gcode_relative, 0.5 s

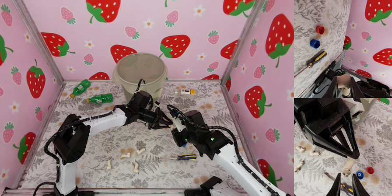R 236 -168 183, 58 35 -74, 53 -85 2, 22. L 285 -145 168, -14 -90 -41, 14 -43 89, 22. Camera -146 -43 875, 64 0 -76, -1 -100 -1

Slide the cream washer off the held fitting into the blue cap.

T1 G91 G1 X0.5 Y0.8 Z-1.5 A0.6 B0.1 C0.2 S21.6
T2 G91 G1 X0.0 Y0.0 Z0.0 A0.0 B0.0 C0.0 S12.1
